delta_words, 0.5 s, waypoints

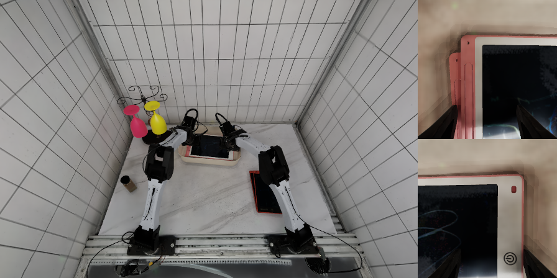R 113 865 646, -2 90 44, 99 8 -12, 70. L -106 865 678, 12 90 42, 99 -8 -12, 66. Camera 892, -1 77 63, 100 1 0

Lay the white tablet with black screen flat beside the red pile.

R left 31 up 9 near 1 ccw 3 tipleft 4 open 1 L right 30 up 5 near 8 tipnear 1 cw 3 tipright 4 close 1
